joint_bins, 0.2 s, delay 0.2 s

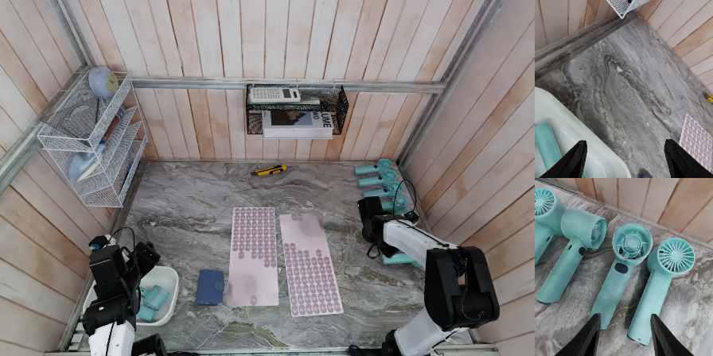R joints 5 95 54 -35 41 64, 325 -388 77, 23 -63 -74, -91 -40 7, 52. L joints 20 38 28 -28 7 -30, 249 375 160, 78 16 -60, 50 -73 46, 71. Camera -93 48 896, 64 -3 -76, -2 -100 3

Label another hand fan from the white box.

131 134 141 121 120 103 124 136 130 132 115 121 110 189
